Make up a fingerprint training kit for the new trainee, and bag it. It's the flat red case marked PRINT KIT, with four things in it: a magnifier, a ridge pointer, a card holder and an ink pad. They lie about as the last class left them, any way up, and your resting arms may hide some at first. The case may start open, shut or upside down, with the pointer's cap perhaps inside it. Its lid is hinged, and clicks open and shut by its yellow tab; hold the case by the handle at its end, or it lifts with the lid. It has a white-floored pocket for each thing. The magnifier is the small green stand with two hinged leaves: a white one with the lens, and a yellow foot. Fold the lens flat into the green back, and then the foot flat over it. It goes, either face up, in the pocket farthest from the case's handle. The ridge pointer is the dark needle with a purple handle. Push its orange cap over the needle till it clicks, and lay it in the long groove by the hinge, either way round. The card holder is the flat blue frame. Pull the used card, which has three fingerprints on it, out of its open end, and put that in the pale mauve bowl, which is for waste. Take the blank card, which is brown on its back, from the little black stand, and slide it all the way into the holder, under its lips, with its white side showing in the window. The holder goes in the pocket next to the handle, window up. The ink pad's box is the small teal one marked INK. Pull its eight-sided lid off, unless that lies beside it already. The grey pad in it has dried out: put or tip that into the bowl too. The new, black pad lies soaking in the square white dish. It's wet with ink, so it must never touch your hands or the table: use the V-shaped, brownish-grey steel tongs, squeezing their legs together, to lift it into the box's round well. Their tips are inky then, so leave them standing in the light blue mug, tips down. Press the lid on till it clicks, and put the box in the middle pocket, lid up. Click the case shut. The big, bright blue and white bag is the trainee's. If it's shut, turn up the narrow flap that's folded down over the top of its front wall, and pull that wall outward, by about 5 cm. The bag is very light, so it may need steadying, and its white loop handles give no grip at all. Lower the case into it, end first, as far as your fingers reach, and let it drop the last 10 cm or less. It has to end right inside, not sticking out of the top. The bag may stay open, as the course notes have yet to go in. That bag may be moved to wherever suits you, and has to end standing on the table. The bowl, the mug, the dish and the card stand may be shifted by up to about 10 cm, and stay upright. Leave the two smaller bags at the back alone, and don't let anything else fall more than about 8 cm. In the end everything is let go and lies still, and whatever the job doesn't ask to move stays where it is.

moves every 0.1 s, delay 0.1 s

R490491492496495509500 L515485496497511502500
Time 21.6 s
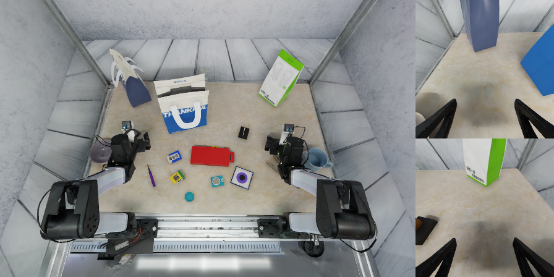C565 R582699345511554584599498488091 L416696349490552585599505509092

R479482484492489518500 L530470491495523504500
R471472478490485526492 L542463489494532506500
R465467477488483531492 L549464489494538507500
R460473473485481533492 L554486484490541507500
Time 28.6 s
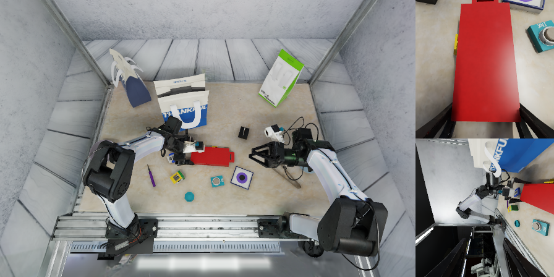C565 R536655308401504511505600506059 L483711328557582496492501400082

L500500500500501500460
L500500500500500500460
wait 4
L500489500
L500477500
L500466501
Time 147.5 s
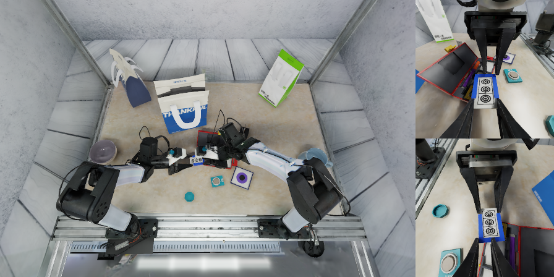C565 R494695314428570495492499600013 L481697316593535514514500401035

R492494505504499504493 L507492495502505497490
R492494506504499504500 L507493494501505497490
R498498504 L502496499
R502500504 L498499504
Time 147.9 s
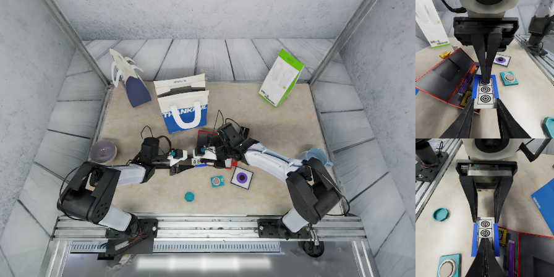C565 R492693314426567495490496599000 L483695314594532509509502400035

R503501503 L498500505
R503501502 L498500504
R502502500 L498501503
R503502500 L498501502
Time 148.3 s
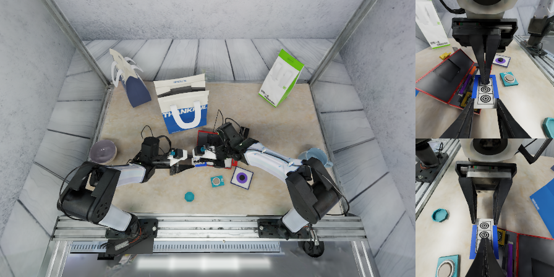C565 R491693315425566495490495599000 L483694314595531509508502400035

R503502500 L499501502
R503502500 L499501502
R502502500 L499501502
R502502499 L499501501
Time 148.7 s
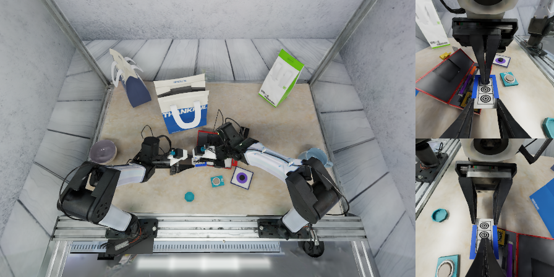C565 R491693315425566495490495599000 L484694315595532508508502400035

R502502499
R502502500
R502502500
hold
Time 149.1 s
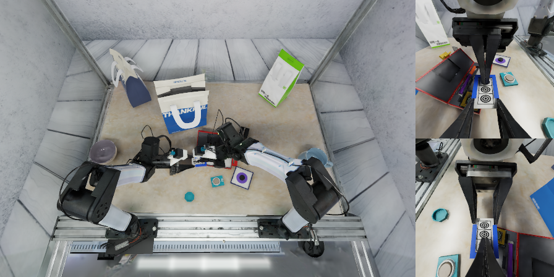C565 R491693315426567495490496599000 L484695314594532508508501400035

hold
hold
hold
R500498499
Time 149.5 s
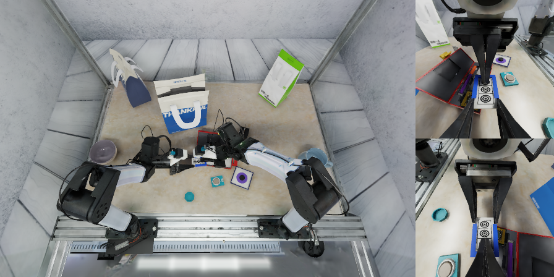C565 R492693315426567495490496599000 L483695315594532509509502400035

R500495499
R500495499
R500495499
R500495499500500500540
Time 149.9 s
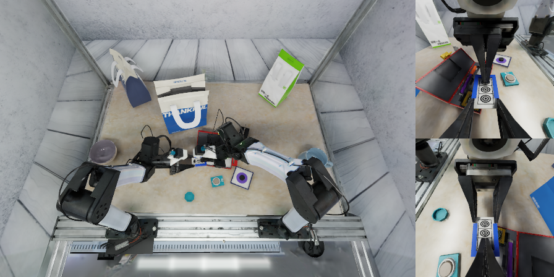C565 R492693315426567495490497599000 L483694315594532509509502400035

R500496499500500500540
R499496499501500501540
R499497495499499501526
R498497492498498501517 L499500502
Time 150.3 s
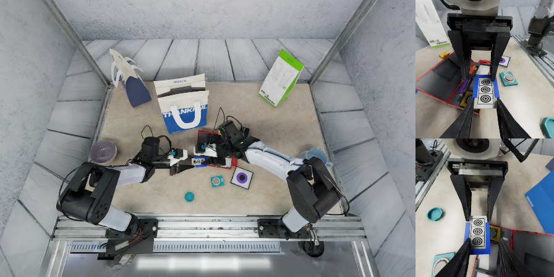C565 R492693318426567499493493600050 L483695314594532508508501400035

R499498489497497501506 L499500504
R499498489497497501500 L499500505
R499498489497498501500 L499500506
R499498490497498500500 L499500505
R499498490497498500500 L499500505
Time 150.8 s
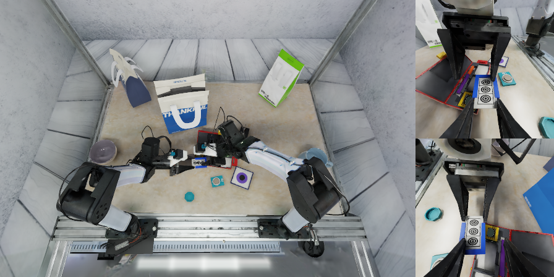C565 R492692318426567500493493599061 L484695313595531507507500400035

R499499491497498501500 L499500505
R499500492497498501500 L499501506
R499500492497498501500 L499501506502498501490
R499500492497498501500 L499501506502498501490
R498500492497498501500 L499501506502498501490
R499502492497498503500 L499501506
R500504493496498505500 L499501506
R501506492496498508500 L499501506
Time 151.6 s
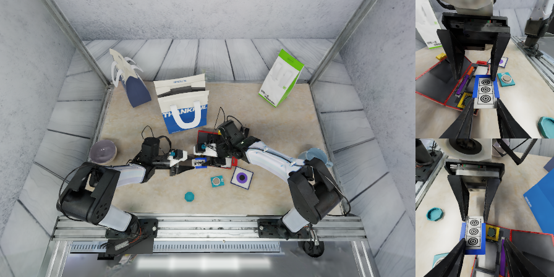C565 R493692318426567500493493599061 L484694313595531506506501400035

R502508493495498509500 L499501506
R502510493495498509500 L499501506
R503512493494498509500 L499501506
R503512493495499506500 L499501506
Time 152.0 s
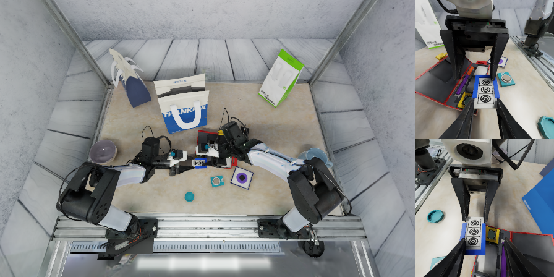C565 R493692318420560499493492599061 L484694313595531506506501400035

R503512493495499503500 L499501506
R503513494495499501500 L499501506501497501490
R503512494495499500500 L499500507
R503512493495499499500 L499500506
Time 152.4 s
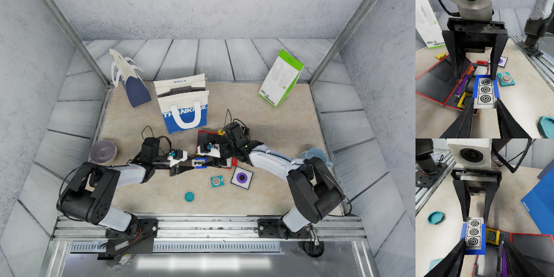C565 R493692318418557499493492599061 L484694313595531506506501400035

R502512493495499499500 L499500506
R503512494495499499500 L499500506
R503512494495499499500 L499500506
R502511496496499499500 L499500507
R502509498497499500500 L499500507
R501507500 L499500506
R501505502498500500500 L499500506
R500503504499500500500 L499500507
R500502506 L499501506
R500502506 L499501506
R499502508 L499501502
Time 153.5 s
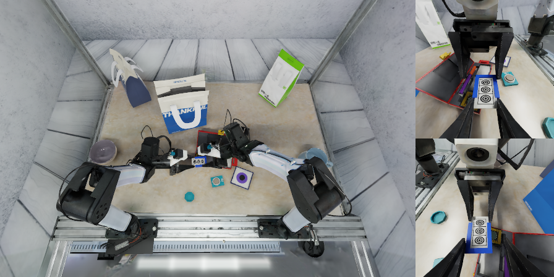C565 R493693316418558495492496600061 L483694315594532511510504401035

R497494516506501502500 L502503493496503499490
R498490516506501502500 L502503493496503500490
R498487516506502502500 L501503493497503500490
R499484517507502502500 L501503494497503500490
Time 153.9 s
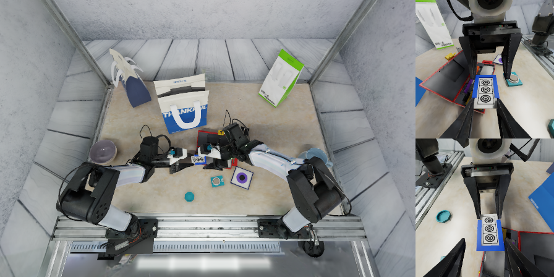C565 R494693315419559493491499600062 L483694316594532512511505401035

R499482517507502503500 L501503494497502500490
R500479518508502504500 L501502496
R503480517508502504500 L501502497
R505481517508502504500 L500503498
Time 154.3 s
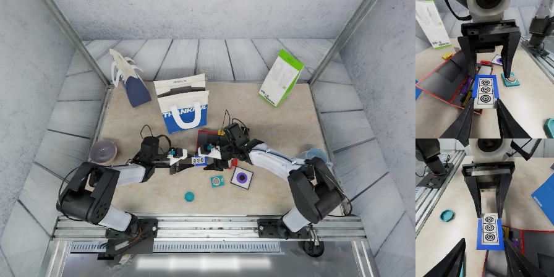C565 R494693313421560491491503600062 L483694315594531510509503400035

R505482516508501505500 L499503499
R506484515508501505500 L499504501
R505486515508501505500 L499504501
R506487514508501505500 L499503501
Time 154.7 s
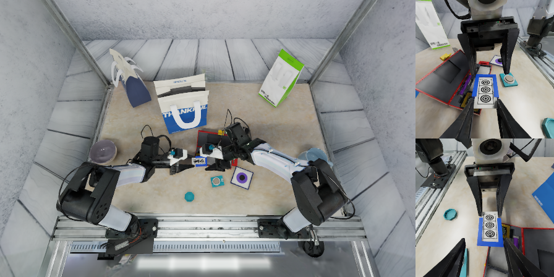C565 R496691312421560489490505599062 L484694315595531509509502400035

R507490515509502504500 L499502499
R506491518510502504500 L500501498
R504490520511502504500 L500500497
R501489522511503504500 L500500497
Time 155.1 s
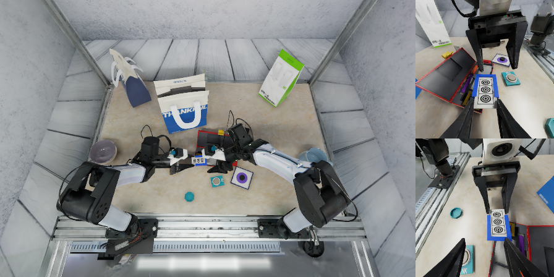C565 R498691310421559486489508599062 L483695315594533510510503401035

R500489523512503504500 L500499498
R500489523512503504500 L500499498
R499489523512503504500 L500499497
R498490522511503504500 L501499497
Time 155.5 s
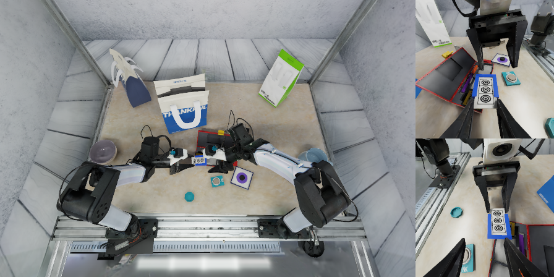C565 R499691310420559487489508599062 L483695315594533510510502401035

R497492518510502504500 L501499497
R497494514508501502500 L500499498
R498496510506501501500 L500500498
R498497507504501500500
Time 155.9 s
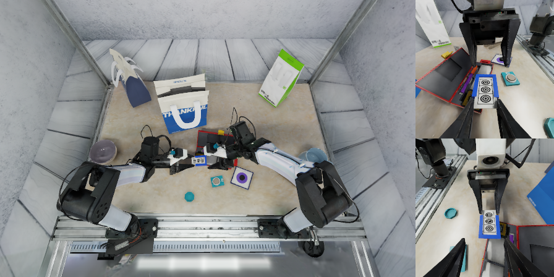C565 R499689314418557492491501600062 L483695315594532510510502400035

R499498505
R499498503
R499498501
R499498501
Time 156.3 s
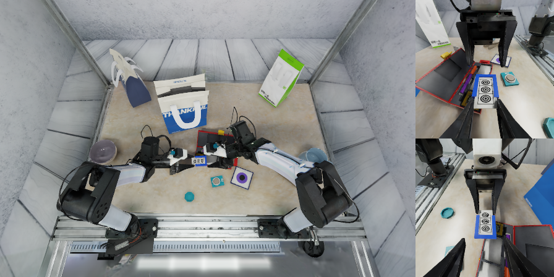C565 R499689315419558494491498600062 L483694315594532509509502400035

R499498501
R499498500
hold
hold
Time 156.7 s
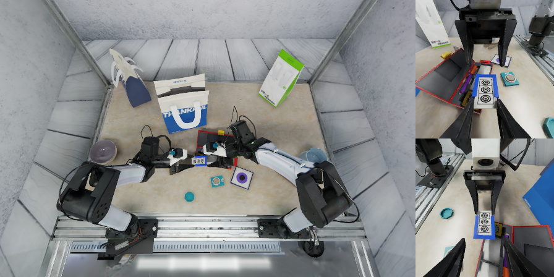C565 R498689315418558495491497600062 L483694315594532509509502400035

hold
R498503499
R496506499499500501500
R495508499
R494511499499502501500
R493515497
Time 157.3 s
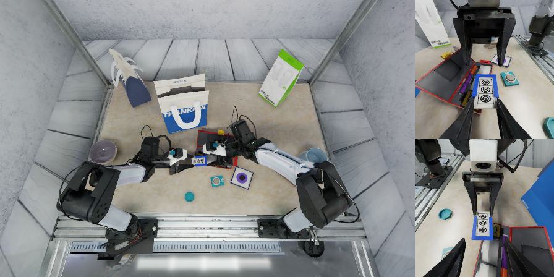C565 R498688317417556496492495600062 L483695315594532509509502400035

R493520495496501500500
R494523494496501499500
R495526494495502499500
R497525493495501498500
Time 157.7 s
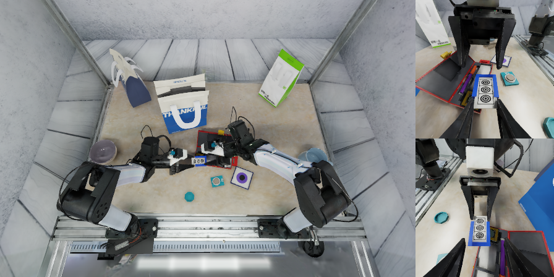C565 R495688317416554498493493600062 L483695315594532509509502400035

R497524494495501498500
R497523495495501498500
R497523494495501498500
R499522492495501498500
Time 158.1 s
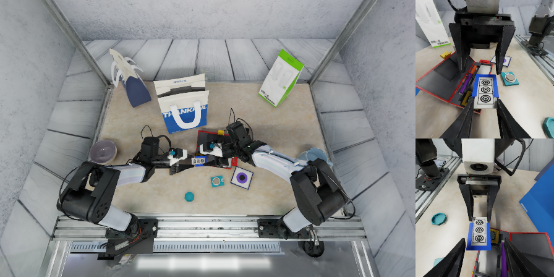C565 R494690317416554499494493600062 L483695315594532509509502400035

R501521492495501497500
R502519493495501497500
R502518493495500497500
R501518493495500497500
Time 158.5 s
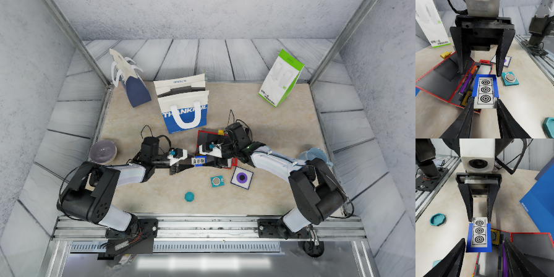C565 R493691317416554499495494600062 L483695315594532509509502400035

R501517493496500498500
R501511495497500498500
R501504498
hold
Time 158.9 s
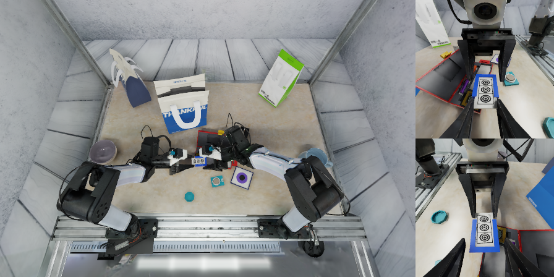C565 R494695315417556497495498600062 L483695315594532509509502400035

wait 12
R499498501
R499498501
hold
hold
hold
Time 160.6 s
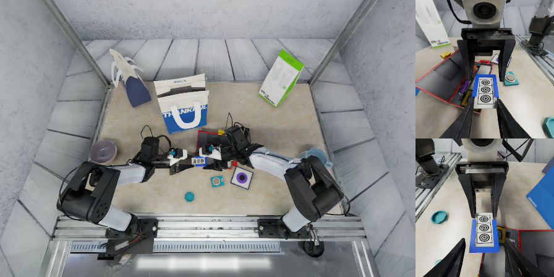C565 R494695315417556497495498600062 L483695315594532509509502400035

R500500501500500500460
R500500500500500500460
R500500500500500500460
R500500500500500500460
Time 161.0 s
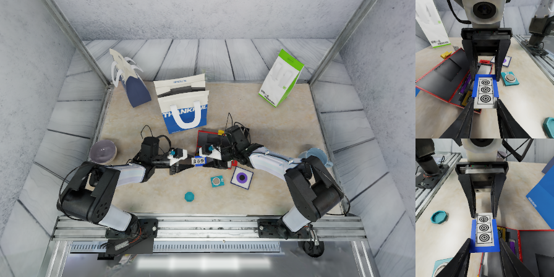C565 R494695315417556497495498600044 L483695315594532509509502400035

R500500500500500501460
R500500500500500500460
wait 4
L498500500
L496500499
L494500499
L492500499
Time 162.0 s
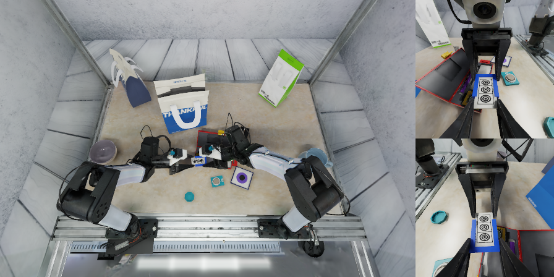C565 R494695315417556497495498600044 L483695315594532509509502400035

L492500498
L492499498
L492499498
L492499498
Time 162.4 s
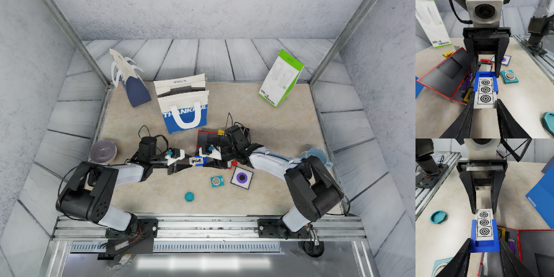C565 R494695315417556497495498600044 L481695315595531509509502400035

L492498498
L492498498
L491497498
L491498498
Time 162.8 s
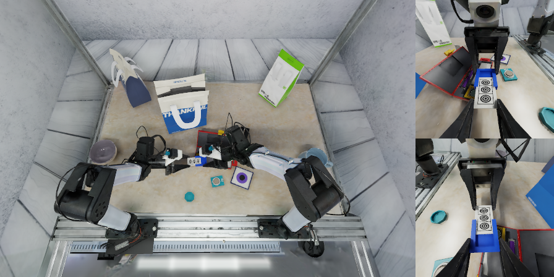C565 R494695315417556497495498600044 L478695315595531509509502400035

L490497498
L489497498
L488497498
L488497498
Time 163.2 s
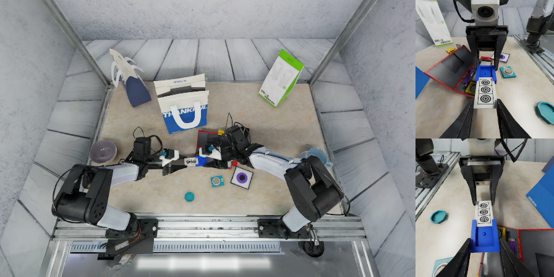C565 R494696315417556497495498600044 L475695314595531510510502400035

L492497499
L493496499
L493496499
L492494501
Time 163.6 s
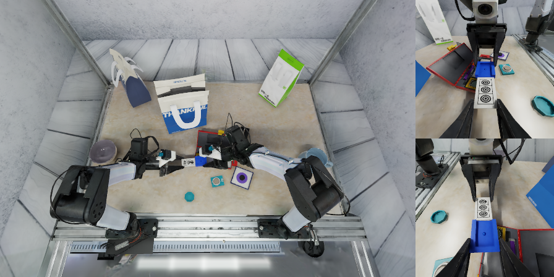C565 R494695315417556497495498600044 L472696314594532510510501400035

L492492501
L492491499
L495491498
L498491498
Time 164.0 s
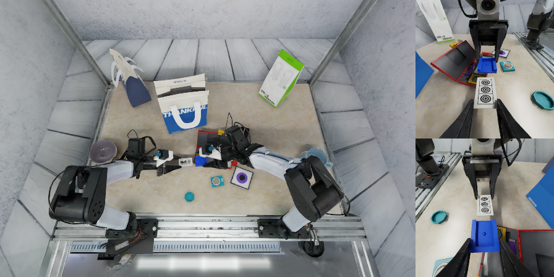C565 R494695315417556497495498600044 L469697314594533511511501401035

L501490499501502498490
L502490500
L501490501
L501490501
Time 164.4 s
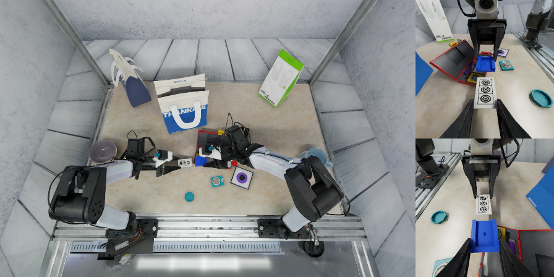C565 R494695315417556497495498600044 L469697314594533510510501401035

L501491501
L501494500
L500497499
hold
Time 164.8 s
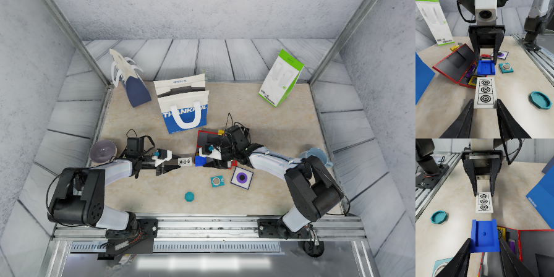C565 R494695315417556497495498600044 L469694314594531510509503400035

hold
hold
hold
hold
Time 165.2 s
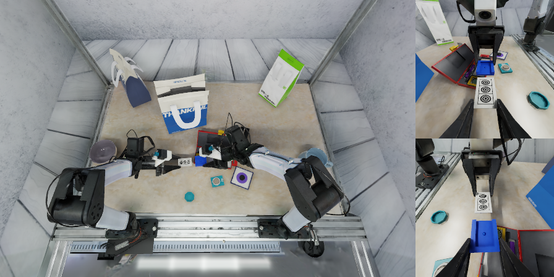C565 R494695315417556497495498600044 L469694314595531509509501400035

L479492504497490504490
L458485507492480508490
L441480508488471511490
L437485505484469514490
R492504497 L438491501479468514490
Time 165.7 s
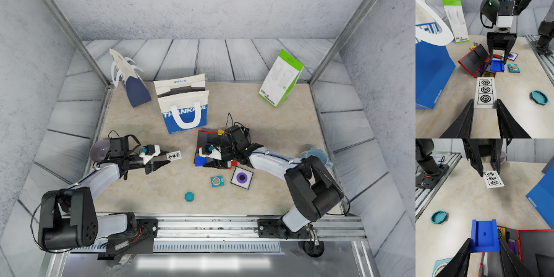C565 R494695315417556497495498600044 L455686318589535529530502405035

R484507493500502499490 L438495499475468513490
R477511490 L437497498474467512490
R476516489499504497490 L436500498474467512490
R479520491498506496490 L435505497475466512490
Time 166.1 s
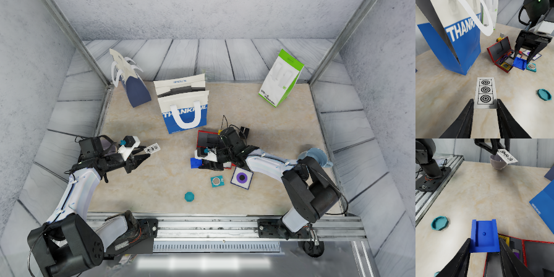C565 R488695313416554496493497600044 L435678321570550551561496421035

R481520492497508496490 L434509498476466511490
R481519491498508497490 L433514499477465512490
R481518491498509497490 L431516500478464512490
R481517490498509498490 L430519502478464512490
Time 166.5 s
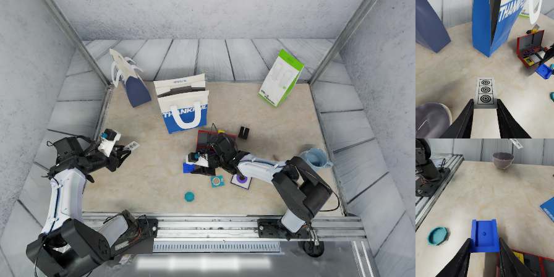C565 R480698308417555496494498600044 L415677322545566560584492446035

R481516490498509498490 L427521502479463512490
R483518492498509499490 L429520503480464512490
R485519493499509499490 L430517503482465513490
R492526498499508499490 L439516503486470512490
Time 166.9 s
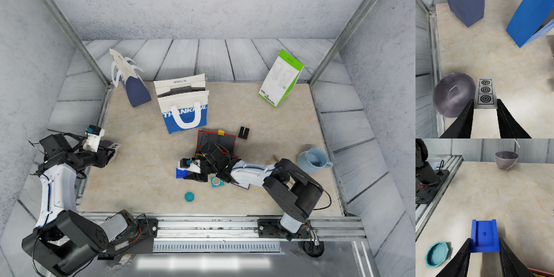C565 R473700304417555498497500600044 L398680323521579558596493474035

R498530502500507498490 L446517502488474511490
R502528505501506499490 L462527500492481508490
R503524505501505499490 L474535501494487506490
R502515504502504499490 L483543501497492505490
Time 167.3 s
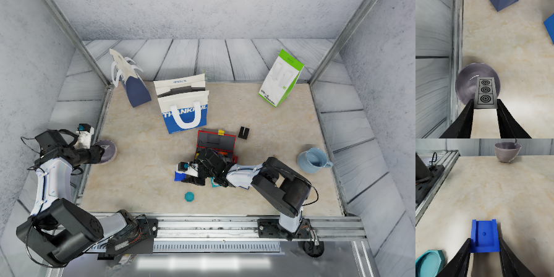C565 R471708302417556499501502600044 L384685325501586551600500498035

R502509504502504499490 L489550499496494504490
R502506504501504499490 L490537500497495504490
R503507503501503499490 L489521502499496504490
R503508502501503499490 L489509503500496505490
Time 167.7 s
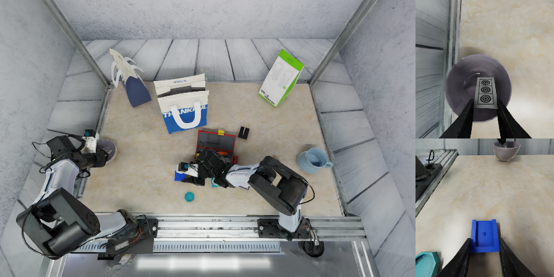C565 R470709303417555501502501600044 L383696324499587549600501501035

R504508502501503498490 L491508501499496504490
R504508501500503498490 L493510498498496502490
R503506500 L495511497497497502490
R501504500 L496511497497497501490
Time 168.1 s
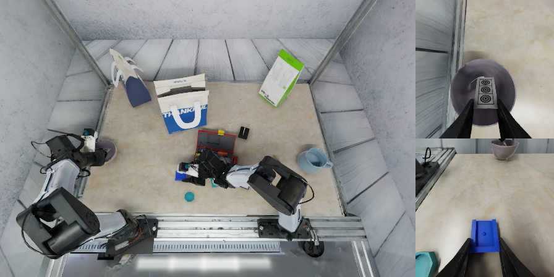C565 R471710303417556502503501600044 L382696326497586551600503502035

R500502500 L497508497497498501490
R501502499 L499504498
R501502499
R501502499
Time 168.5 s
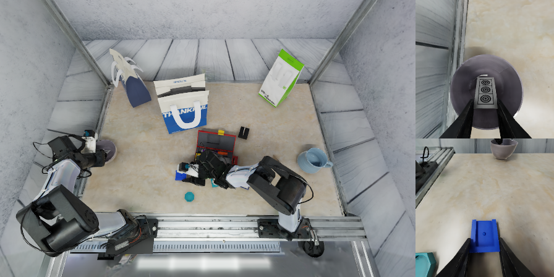C565 R471710303417556504504500600044 L380698325494587548600504504035

R501502499
R501502499
R501502499
R501502499
R501502499
R501502499
R501502499
R501502499
R501502499
R501502499
R501502499
R501502499
R501502499
hold
R501502499500500499515 L500499500500500500518
R501501499500500499515 L500499500501500500518
